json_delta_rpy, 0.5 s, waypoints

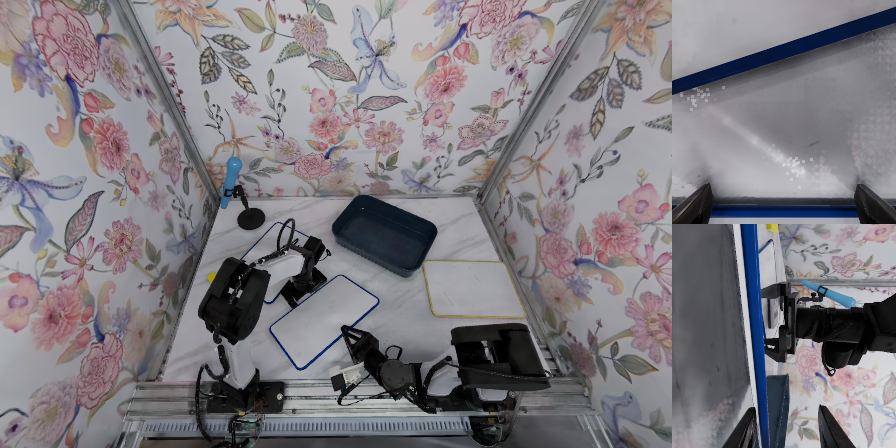R 134 37 110, 74 66 -14, 10 9 99, 39. L 296 167 14, 6 2 -100, 66 -75 2, 94. Camera -124 61 886, 64 0 -77, -1 -100 -1

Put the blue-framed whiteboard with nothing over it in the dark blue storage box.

{"right": {"position": {"x": 0.5, "y": -0.9, "z": -1.4}, "rotation": {"roll": -0.4, "pitch": 0.1, "yaw": -0.5}, "grip": 0.43}, "left": {"position": {"x": -10.0, "y": -3.0, "z": -3.1}, "rotation": {"roll": -1.2, "pitch": 2.9, "yaw": -0.1}}}
